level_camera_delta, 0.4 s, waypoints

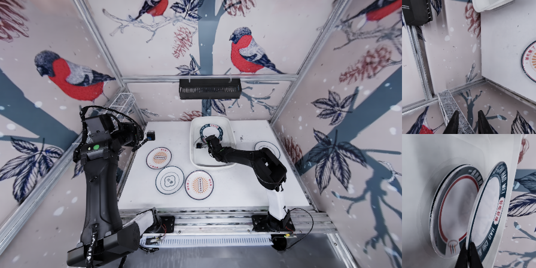R 77 714 525, -4 55 84, 2 -84 55, 4. L -296 432 392, 11 52 85, -6 85 -52, 22. Camera 794, -1 77 64, 100 1 0

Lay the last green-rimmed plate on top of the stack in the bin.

R503534496492501496496 L500500500500501501501
